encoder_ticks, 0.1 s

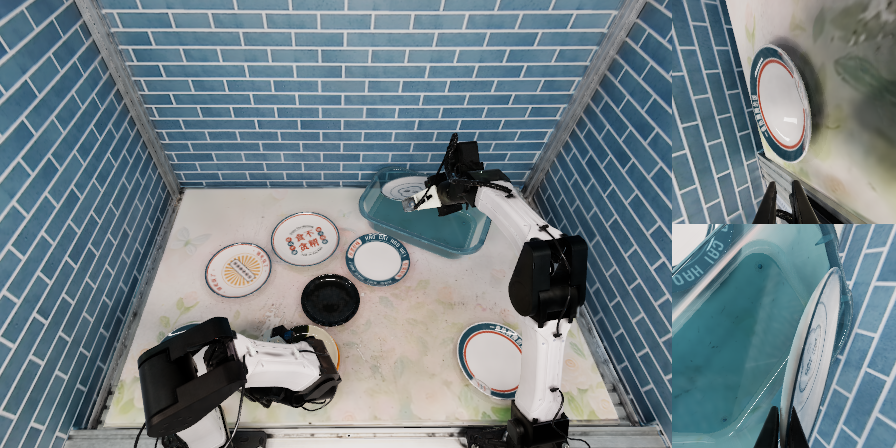R joints 10 125 113 -39 -9 -100, 563 -191 159, 58 25 -78, 72 29 63, 5. L joints -65 93 40 -82 -39 -58, 130 275 84, 33 77 -54, -22 -49 -84, 11. Camera -127 67 878, 64 -1 -77, -1 -100 0
2161,3472,3331,1605,1950,905,5,1313,3112,2498,1119,1609,1383,11

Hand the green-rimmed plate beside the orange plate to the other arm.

2160,3464,3277,1661,1951,904,0,1332,3135,2475,1191,1595,1408,30
